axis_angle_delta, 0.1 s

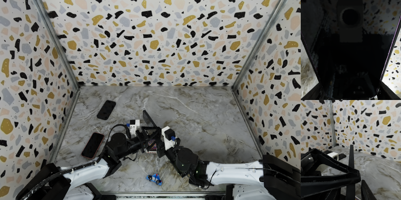R 231 16 238, 86 51 -2, 51 -86 1, 31. L 234 23 223, 46 -89 -2, 2 -1 100, 74. Camera -138 62 889, 65 -1 -76, 0 -100 1

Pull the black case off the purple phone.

right position: 0.0 0.0 0.0; gripper: 2.8
left gripper: 5.0
